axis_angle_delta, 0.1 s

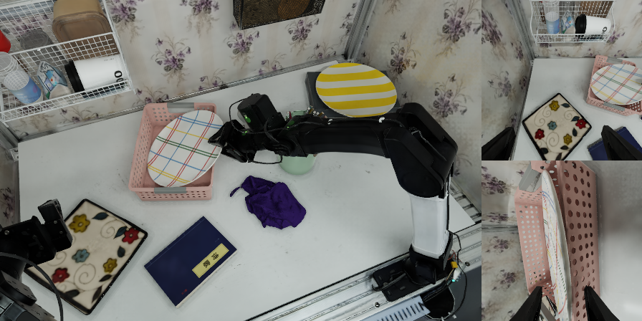R 445 32 105, 55 57 -61, -30 -55 -78, 44. L 257 396 331, 86 0 -51, 0 -100 1, 88. Camera -50 161 779, 53 -20 -83, -36 -93 0

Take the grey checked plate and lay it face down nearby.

right position: -0.1 -0.1 -0.1; rotation: -0.97 0.15 0.21 0.2; gripper: 0.0
left rotation: -0.52 0.67 -0.53 0.1
